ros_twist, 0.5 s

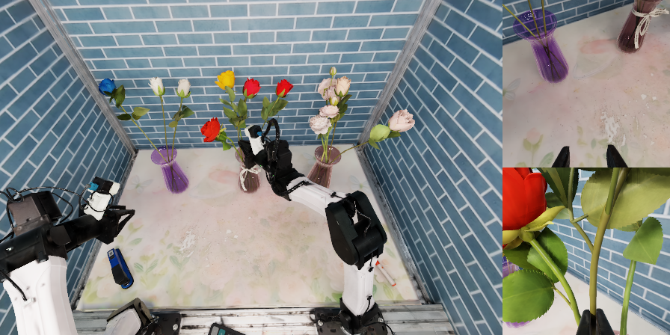R 517 7 271, 74 67 -4, 67 -74 -1, 4. L 241 321 300, 71 -35 -62, -44 -90 0, 29. Camera -60 -25 846, 63 0 -78, -2 -100 -2

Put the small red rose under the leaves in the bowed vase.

right_twist: {linear: {x: 0.000, y: -0.002, z: 0.002}, angular: {x: 0.00, y: 0.00, z: -0.02}}
right_gripper: {position: 0.033}
left_twist: {linear: {x: 0.000, y: 0.000, z: 0.000}, angular: {x: 0.00, y: 0.00, z: 0.00}}
left_gripper: {position: 0.028}
